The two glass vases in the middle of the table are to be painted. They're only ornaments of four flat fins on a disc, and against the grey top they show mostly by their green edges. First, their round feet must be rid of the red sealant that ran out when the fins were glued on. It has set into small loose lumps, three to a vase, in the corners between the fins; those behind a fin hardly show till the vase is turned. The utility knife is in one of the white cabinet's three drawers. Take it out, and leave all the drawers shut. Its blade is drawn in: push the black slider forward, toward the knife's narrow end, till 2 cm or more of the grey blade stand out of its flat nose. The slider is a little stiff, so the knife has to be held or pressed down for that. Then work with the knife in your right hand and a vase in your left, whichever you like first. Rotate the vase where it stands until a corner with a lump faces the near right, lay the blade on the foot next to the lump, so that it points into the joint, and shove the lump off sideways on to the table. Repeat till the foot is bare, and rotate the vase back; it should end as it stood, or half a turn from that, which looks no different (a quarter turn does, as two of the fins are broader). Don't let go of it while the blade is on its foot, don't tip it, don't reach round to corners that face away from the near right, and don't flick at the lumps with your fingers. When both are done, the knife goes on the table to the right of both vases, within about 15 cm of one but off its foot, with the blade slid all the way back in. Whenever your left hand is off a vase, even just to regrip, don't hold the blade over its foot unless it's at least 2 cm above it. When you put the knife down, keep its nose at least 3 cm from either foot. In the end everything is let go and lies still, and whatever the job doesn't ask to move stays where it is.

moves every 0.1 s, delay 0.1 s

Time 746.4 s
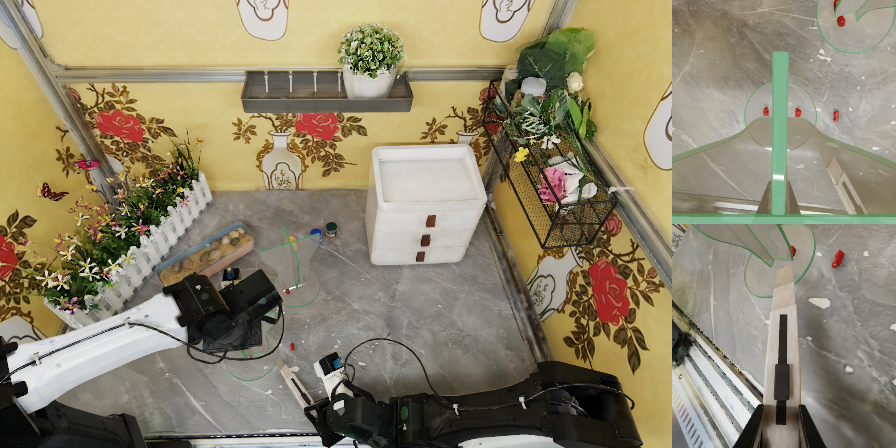C550 R493708304432566534572547552025 L458684331495595531599501513005

R504504497 L501502499
R504504497 L501502499
R503503498 L501502500
R504503498 L501502500
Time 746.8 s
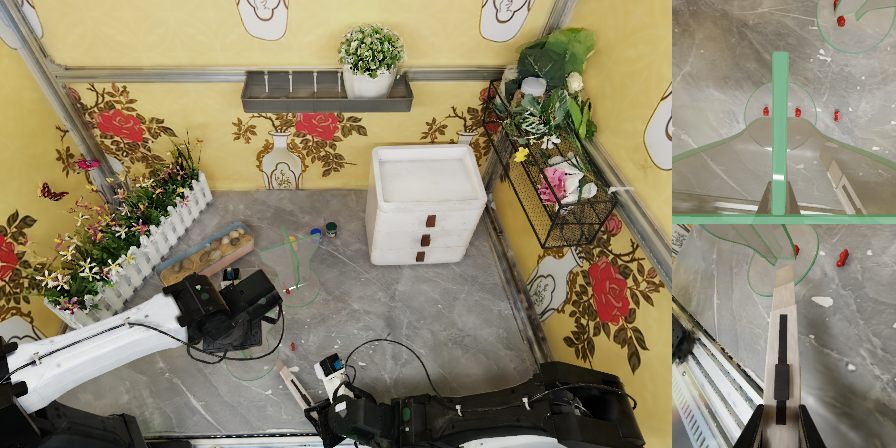C550 R493708304432565533571547552025 L458684331495595531599501513005

R503502499 L501502500
hold
R499498501 L501502499
R499497501 L501502499
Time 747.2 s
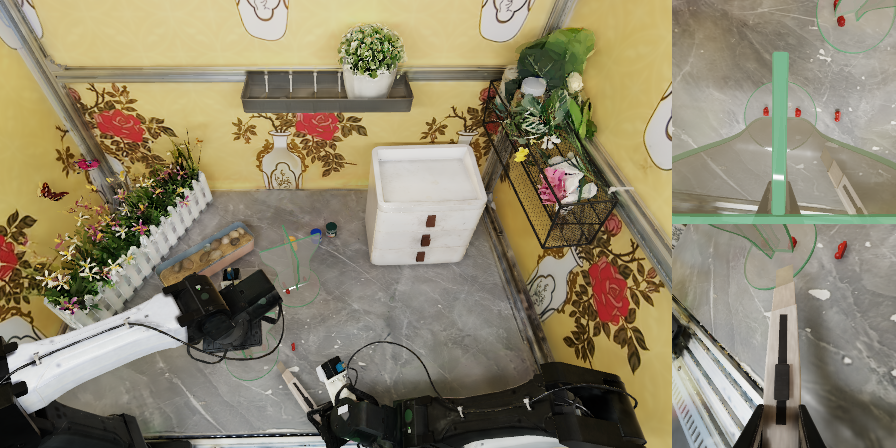C550 R495709303432566533571547553025 L458684331495595531599501513005

R499498501
hold
hold
hold
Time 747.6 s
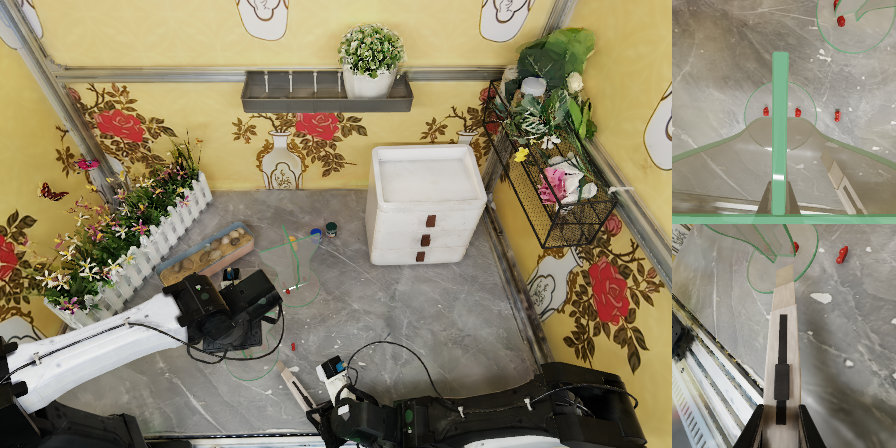C550 R494708303431565533570547553025 L458684331495595531599501513005

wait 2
R504491496499500500490 L501497500
R507481492498499500490 L501492501
R509472493494497503490 L501488501
R508467496489495504490 L501483501
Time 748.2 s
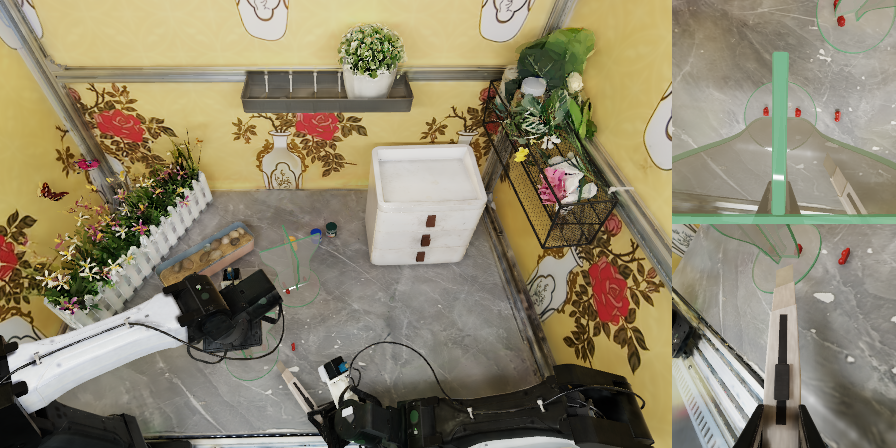C550 R495705302429563532569550553025 L458684332495595530599501513005

R507476497485491504490 L500484500500503500496
R507487496482488504490 L497484500501506500496
R506505490482484505490 L494484500502514500496
R504514485481481507490 L493485500502521499496
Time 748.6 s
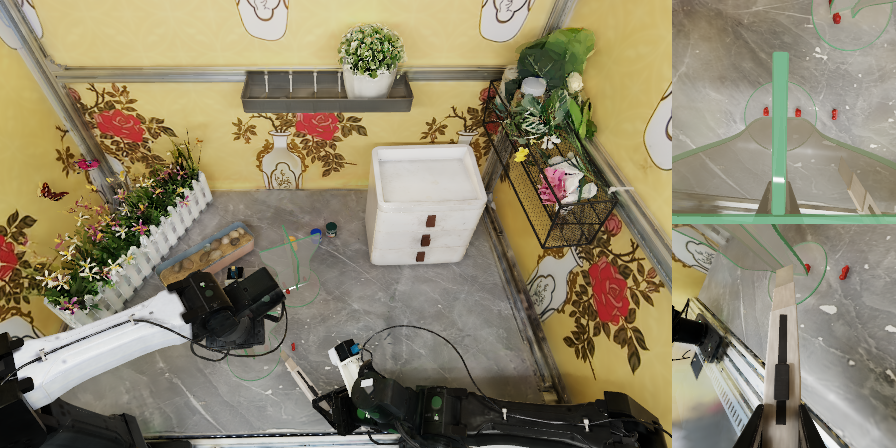C550 R498697305424560525564562546025 L459684332496596529600502510005

R501514481486482506490 L492485499502526499496
R497505481491485505490 L492485499502529499496
R491491484497487506490 L494485499502530499496
R491489489499490506490 L495486500502531498496
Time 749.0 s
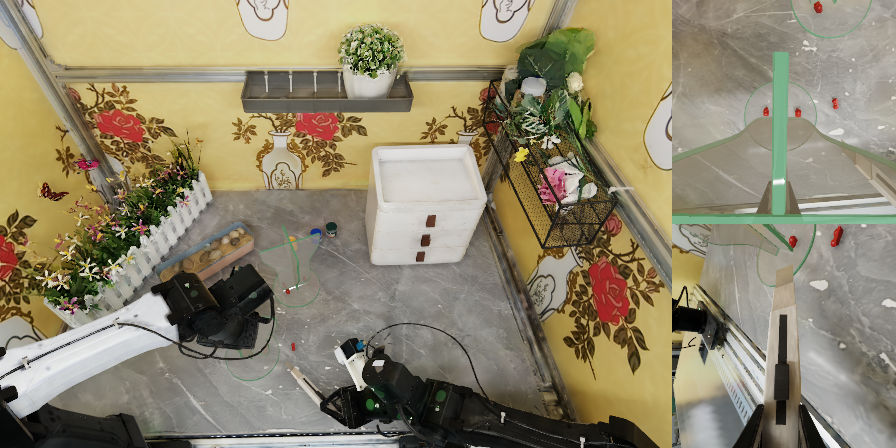C550 R500703304422561512560569541025 L457684332502596529599502488005

R493491492500492504490 L496486500502532498496
R494493493500494503490 L497487500502532498496
R495494495500495503490 L499487500502533497496
R497494498500497502490 L500487499502533497496
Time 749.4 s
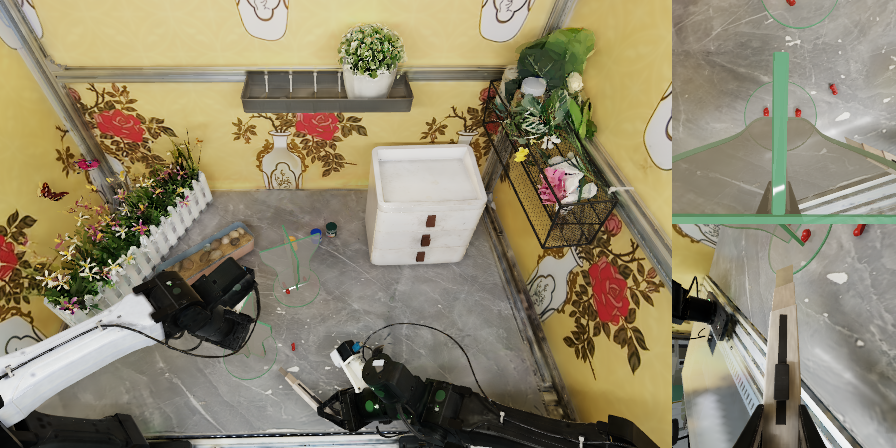C550 R499702302420559507556571544025 L455684333509596526592502462005

R497495499 L500487499502534497496
R498496500 L501487498502534497496
R499496501 L501488498502534496496
R499496502 L501488497501534496496
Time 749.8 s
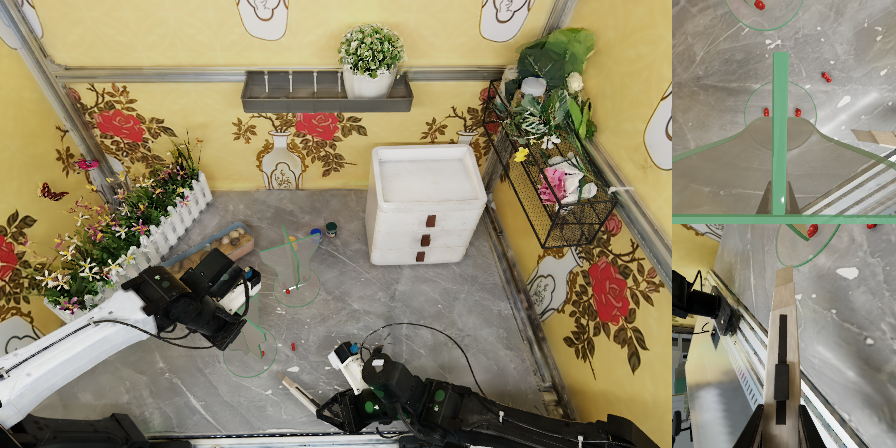C550 R499701301419558504554571545025 L453684335516596523578502437005

R499496501 L502488496501534496496
L503488496501534496496
L504488497501534496496
R501502501 L504488497500534496496
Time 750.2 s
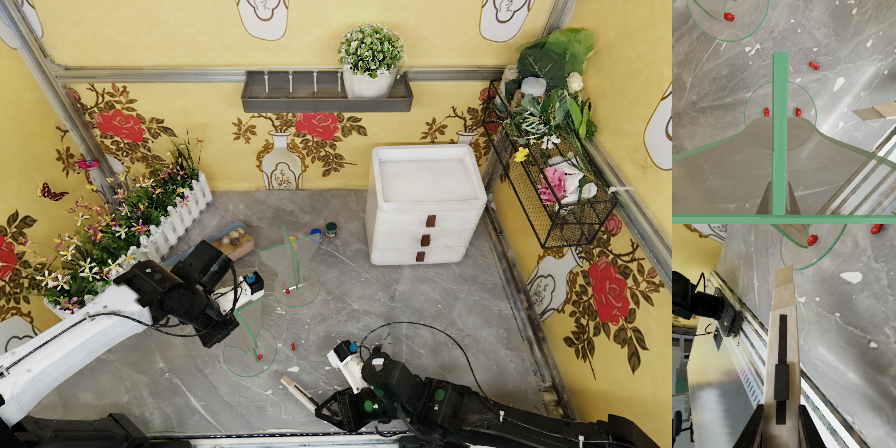C550 R498700301418557504553572545025 L452684336522596517557502418005

R501502501 L504487497500534497496
R501502501 L503487496499534497496
L503487494498534498496
L502488493498534498496
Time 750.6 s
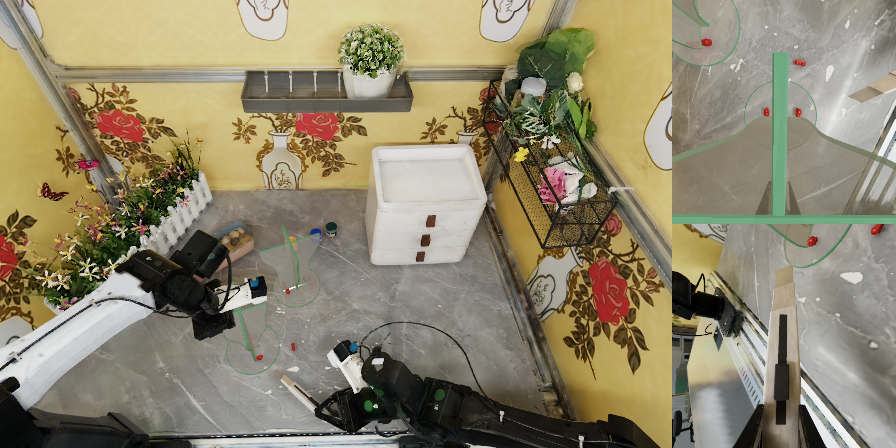C550 R498700301418557504553572545025 L452684338527596510531502405005

L502488492498531497496
L501488491498528497496
L501488489497520497496
L501488489497514498496
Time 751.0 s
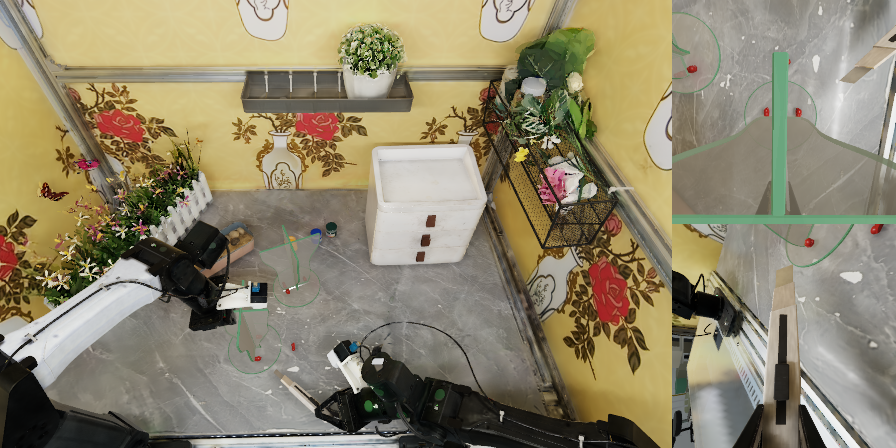C550 R498700301418558504553572545025 L453684340529596503505502400005

L500488488497508498496
L500488489497505498496
L500488489497503498496
L500488490497502498496
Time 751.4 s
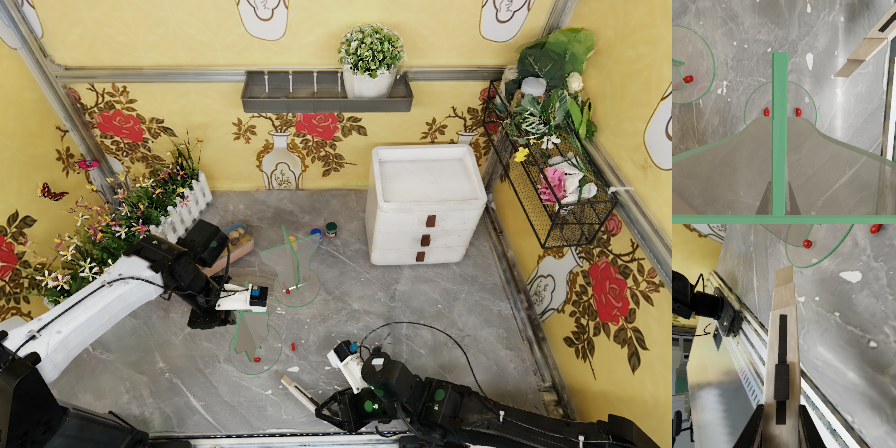C550 R498700301418558504553572545025 L453684339529596501497502400005

L501488492497502497496
L503488496499501496496
L504491498500500496496
L504494499500500497496
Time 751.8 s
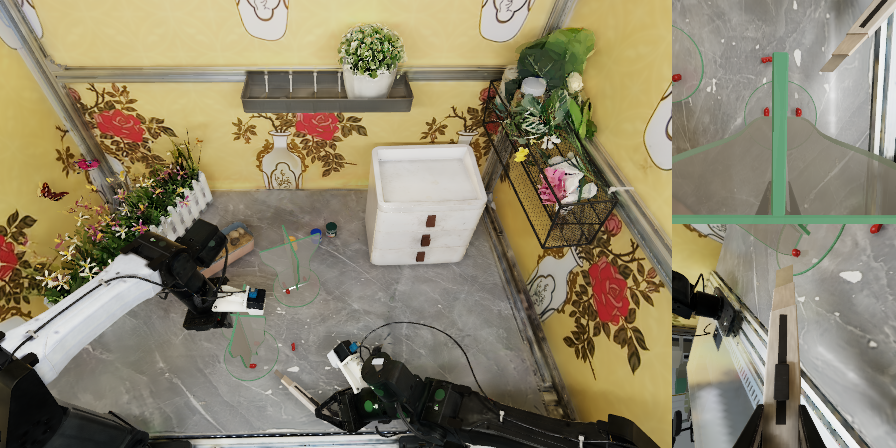C550 R498700301418558504553572545025 L452683337528596497495498400005

L503495500
L503496500
L502497501
L501498501
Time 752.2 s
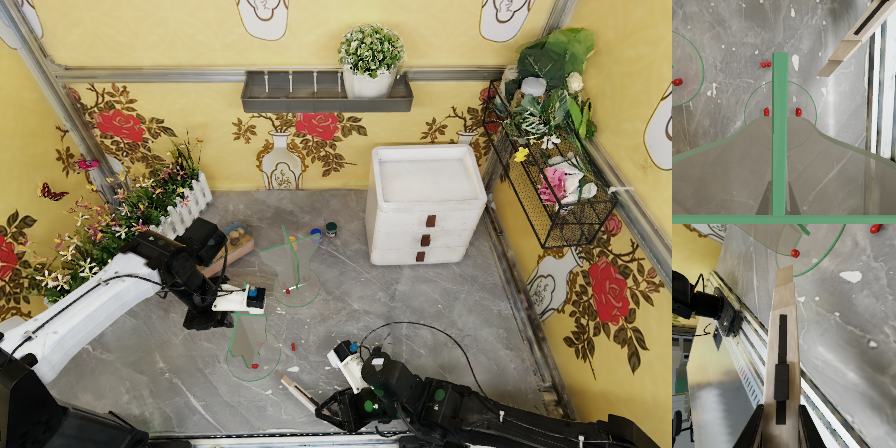C550 R498700301418558504553572545025 L453682337530595496495498400005

hold
hold
hold
R495499503499500498490 L500503501
R490499505498500496490 L500507501
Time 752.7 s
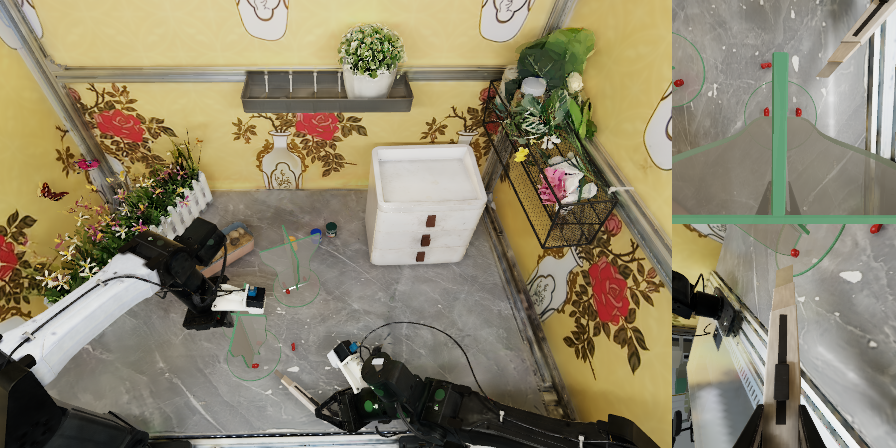C550 R498700301418558504553572545025 L453681337530595497495498400005

R488499507497500494490 L500509500
R491498505498500496490 L499510499
R493499504 L498511498
R494498503499500499490 L498511497
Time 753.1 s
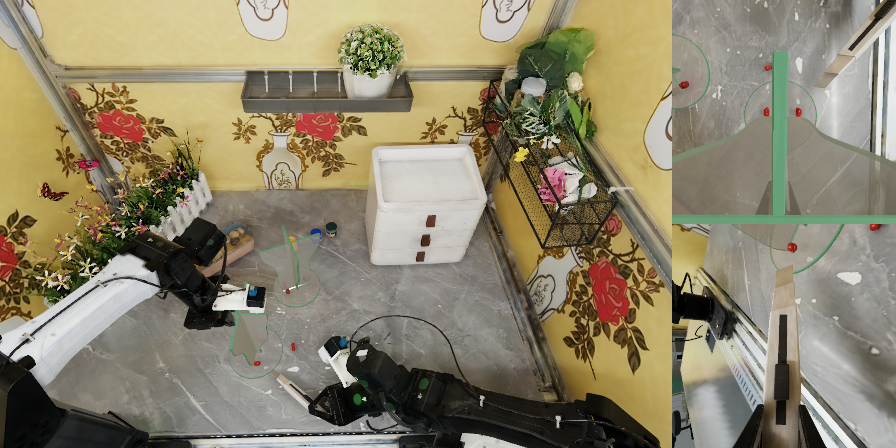C550 R495701303423564502558569543025 L453681337531595499495500400005

R493501503498500497490 L498511498
R492500504498500497490 L498511498
R492500505 L498511497
R495501503499500498490 L498510497
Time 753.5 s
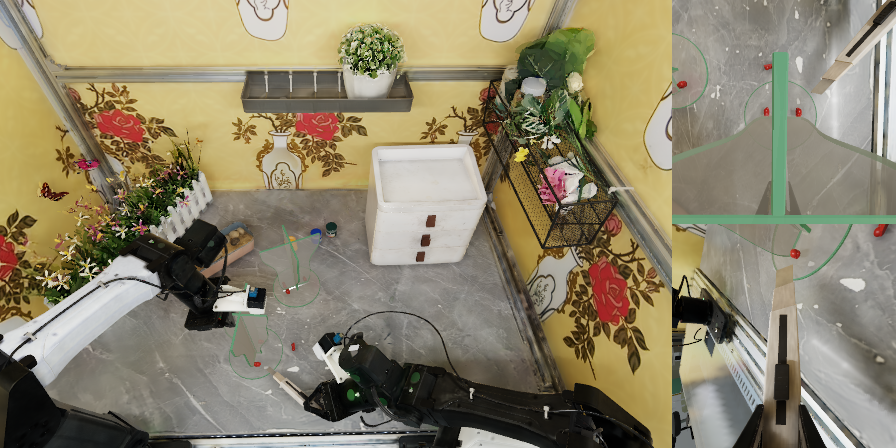C550 R493700304424566501560568542025 L453683337531595498495500400005

R498502501 L498509497
L498508497
L498507498
L498506498
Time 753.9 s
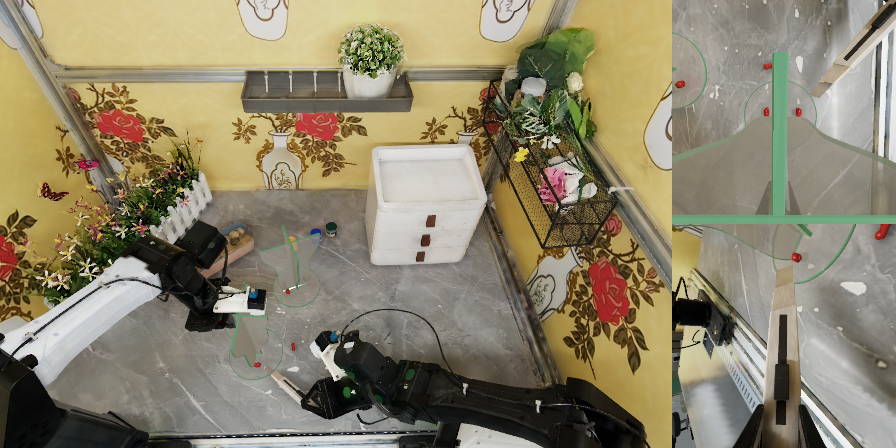C550 R492701305425566501561568541025 L453684337531595498495500400005

L499504499
L499503499
L499503499
L499503499
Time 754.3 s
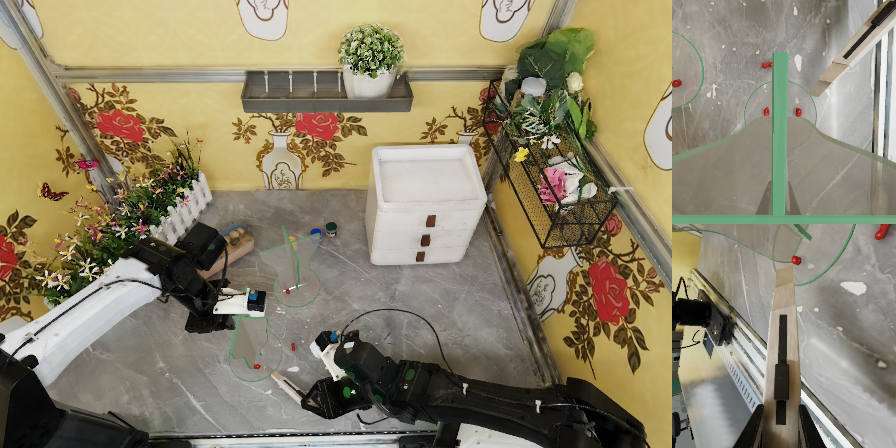C550 R492701305425566501561568541025 L453684337531595498495499400005

L499503500
L499503500
L499503499
L500503500
L500503500
L499503500
L499502500
L500502499
L500503499
L500502499
L500502499
R494504507498501497490 L500502500
R490506512497502495490 L500502499
R488505513497502495490 L499502500
R488500513499502497490 L500502500
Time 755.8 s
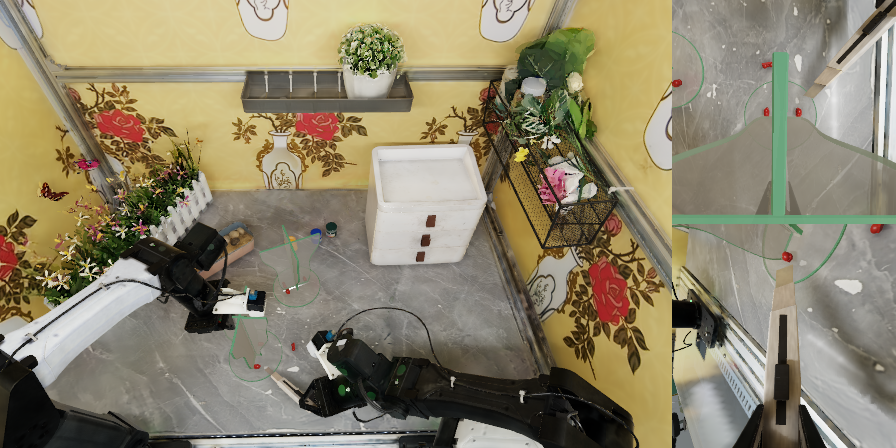C550 R490703306429570500565565539025 L453684337531595498495500400005

R489499512499502498490 L500502500
R490501511 L500502500
R493502509499502498490 L499502500
R494501507 L499502500
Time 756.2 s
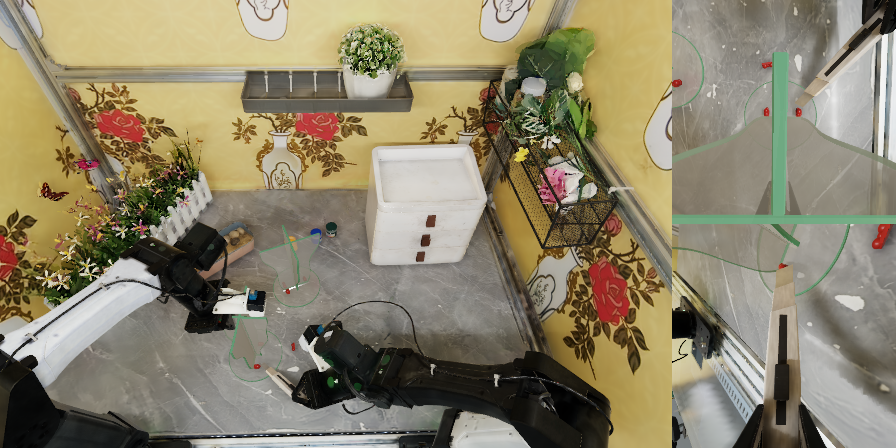C550 R487704309432573500568564537025 L453684337531595498495500400005

R492499506499500499490 L499502500
R491499506 L500502500
R491500506 L500502499
R495500503 L500502500
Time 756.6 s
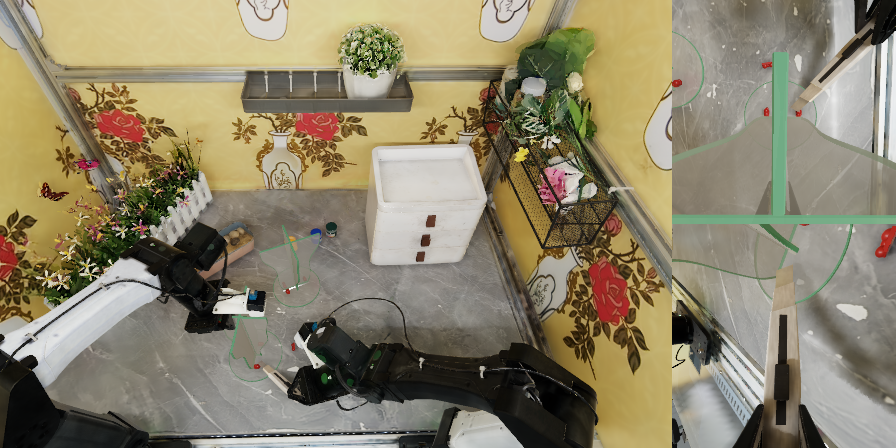C550 R484705311433574499569563536025 L453684337531595498495500400005

R497499502 L499502500
R498498502 L499502500
R498498502 L499502500
R498498502 L500502500
R498498501 L500502500
R499498501 L500502499
R499498500 L499502500
L499502500
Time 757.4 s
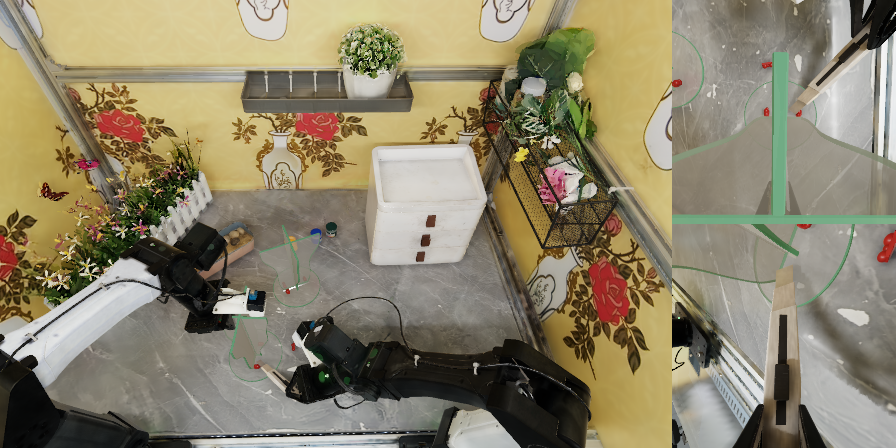C550 R484705312433574499569563536025 L453684337531595498495500400005

L499502500
L500502499
L500502500
L499502500
L499502500
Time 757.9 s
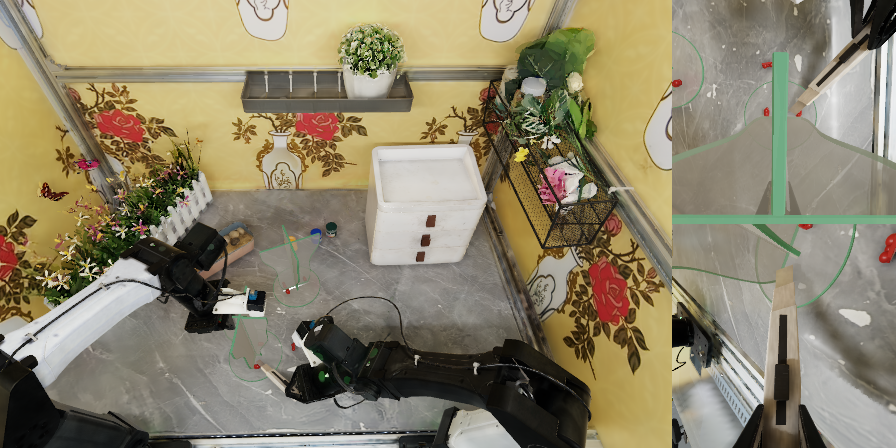C550 R483705312433574499569563536025 L453684337531595498495500400005

R499500498500499499490 L499502500
R498500496 L500502500
R497501493500497499490 L500502500
R499503490500497498490 L500502500
R500505486499496498490 L499502500
R500505484499495498490 L499502500
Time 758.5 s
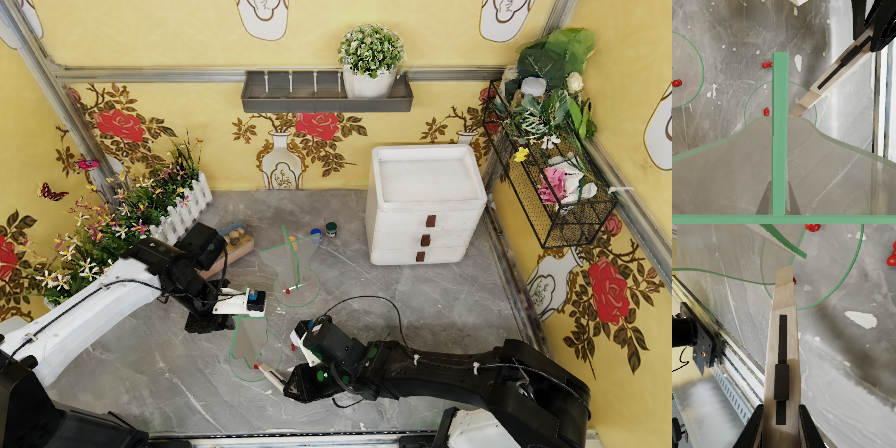C550 R482704311432573499568564537025 L453684337531595498495500400005

R500505483499494498490 L499502500
R499505480499493498490 L500502500
R498505479499493499490 L500502500
R498505479499493499490 L500502500
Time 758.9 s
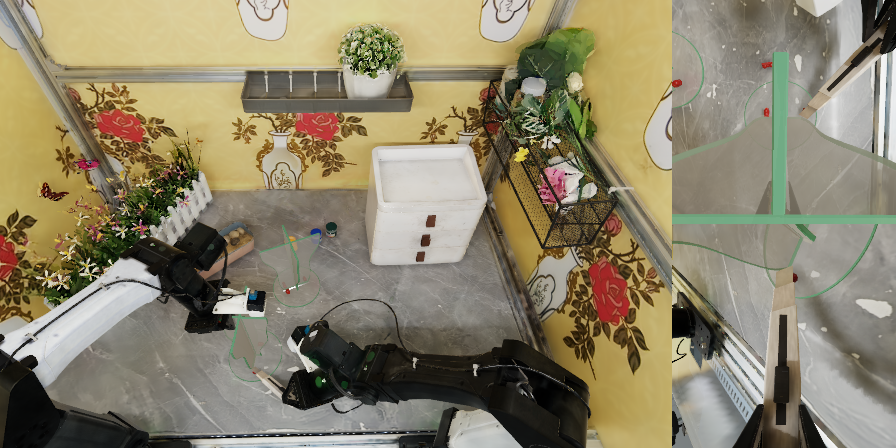C550 R482704307433574496567563539025 L453684337531595498495500400005

R499506482500494498490 L499502500
R499507483500494498490 L499502500
R500507483500494497490 L499502500
R500507483500495497490 L500502500
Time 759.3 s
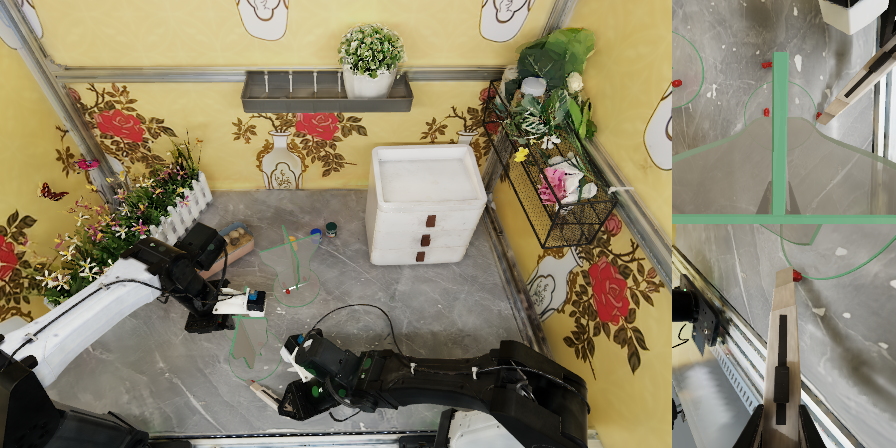C550 R480704303433574491564563543025 L453684337531595498495500400005

R506502485501496500490 L500502500
R513498487501497502490 L499502500
R522495497502502504490 L499502500
R527496502503504505490 L499502500
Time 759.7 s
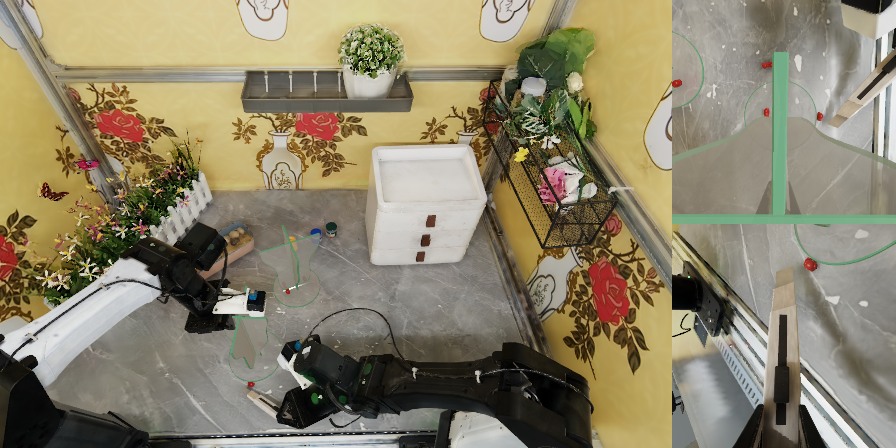C550 R481703299432573489561564546025 L453684337531595498495500400005

R525501504502505503490 L500502500
R522505507501506501490 L500502500
R519508506501505500490 L500502500
R518508506501505500490 L499502500
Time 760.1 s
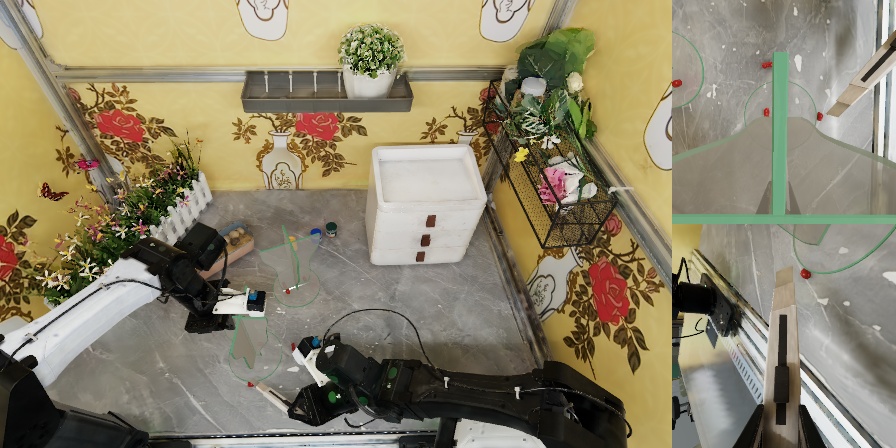C550 R486700301427568495559567545025 L453684337531595498495500400005

R516508505501504500490 L499502500
R514508504501504500490 L499502500
R514508504500504499490 L500502499
R514508504500504499490 L500502500
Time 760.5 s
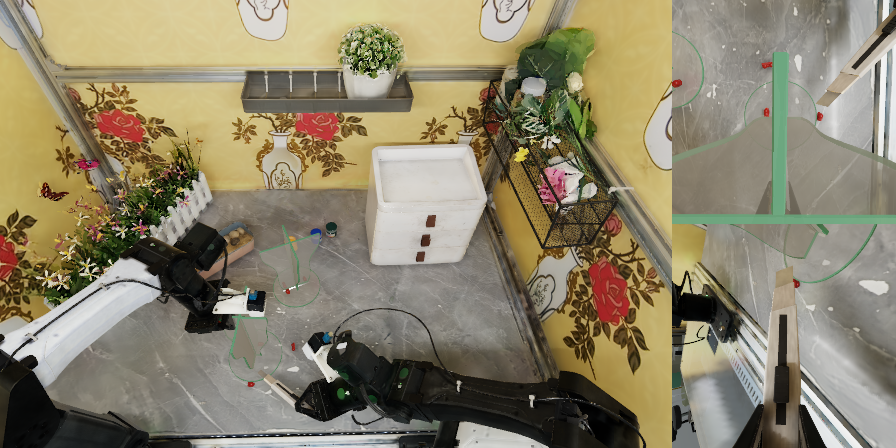C550 R489699304425566499559568543025 L453684337531595498495500400005

R512507504500503499490 L499502500
R511510500 L499502500
R510512497 L499502500
R509512495 L500502500
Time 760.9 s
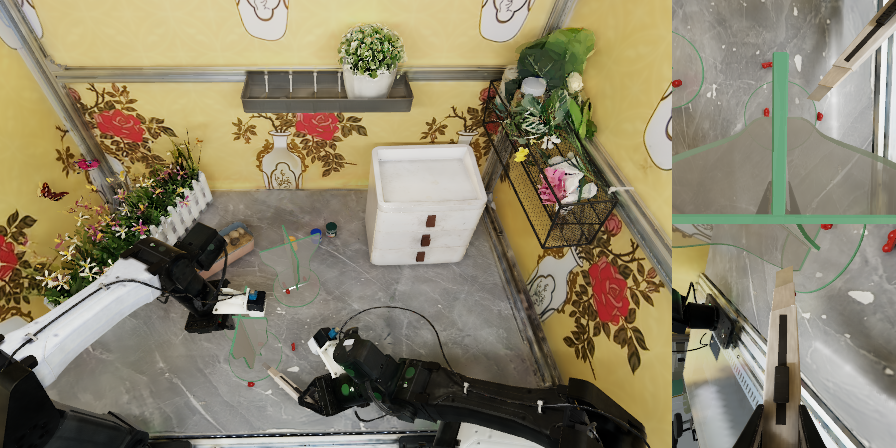C550 R490698306424565502559569541025 L453684337531595498495500400005

R508511496 L499502500
R508511496 L500502500
R508511496 L499502500
R507510496 L499502500
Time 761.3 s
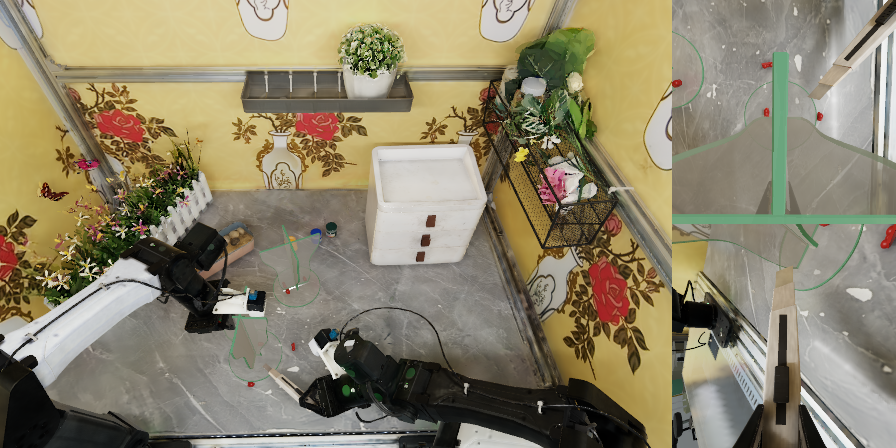C550 R491699305424565502560569541025 L453684337531595498495500400005

R505506498 L499502500
R502503499 L500502500
L500502499
L500502500
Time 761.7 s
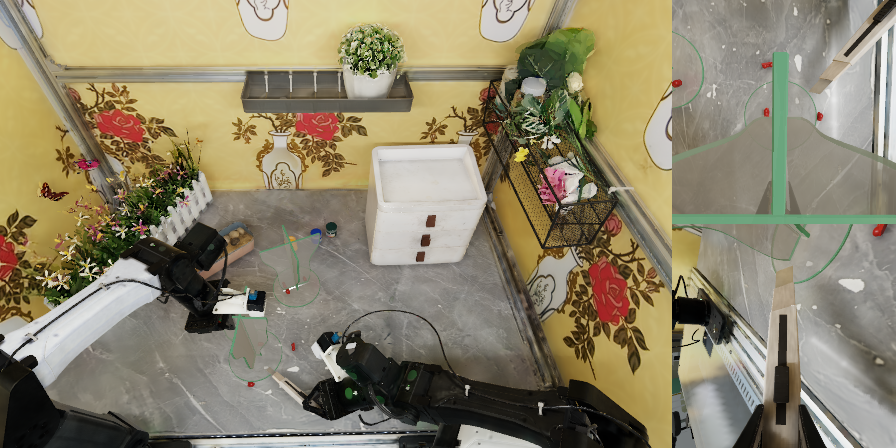C550 R492701305425566501561568541025 L453684337531595498495500400005

L499502500
L499502500499499501540
L499502500499499501540
L498501500500499501526
L498497500
L498496500
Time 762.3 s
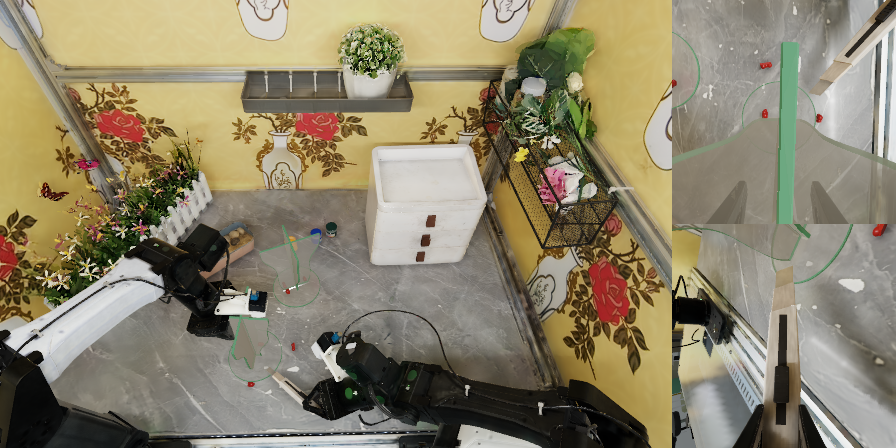C550 R492701305425566501561568541025 L453686337531595497496498400043

L498496500
L495483500506499498500
L494469500511499496500
L492458500515498494500
L491454501517498493500
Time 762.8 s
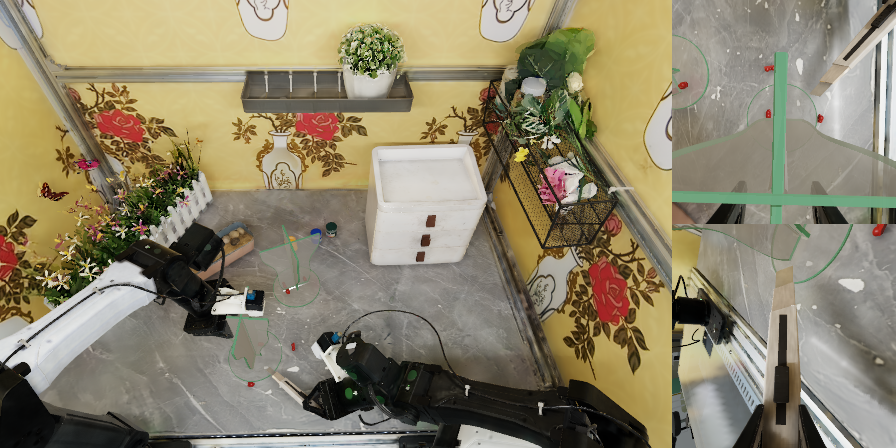C550 R492701305425566501561568541025 L453681336534594502496504400043

L493460502513491494500
L495467502509486494500
L499478500501474494500
L502486499496465494500
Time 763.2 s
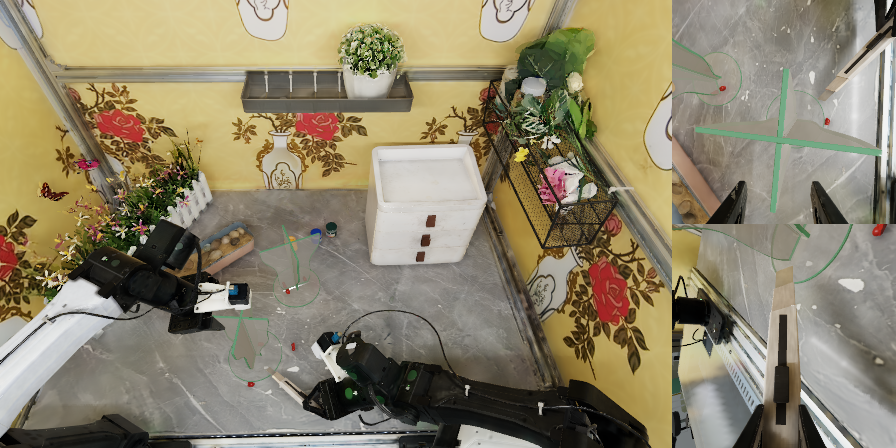C550 R492701305425566501561568541025 L451670335540590517505516401043

L505491498492458494500
L505494499491455493500
L504497501491452493500
L503499502492450493500
